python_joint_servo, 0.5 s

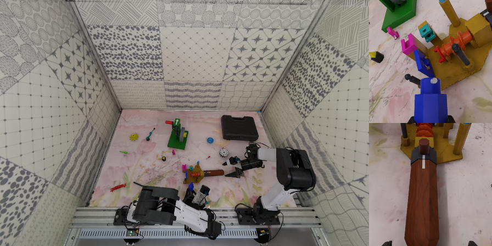R joints -4 99 42 -44 -56 -105, 226 -181 46, -4 84 -54, 100 7 3, 59. L joints -99 114 63 -66 -59 -84, 100 32 71, 87 9 -48, -20 -83 -52, 25. Camera -116 76 888, 64 -1 -77, 0 -100 2
right.servo_j([-0.070, 1.733, 0.739, -0.763, -0.985, -1.837])
right.gripper.move(0.059)
left.servo_j([-1.735, 1.983, 1.098, -1.149, -1.029, -1.460])
left.gripper.move(0.025)

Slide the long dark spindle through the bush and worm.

right.servo_j([-0.070, 1.743, 0.739, -0.812, -1.022, -1.857])
left.gripper.move(0.001)
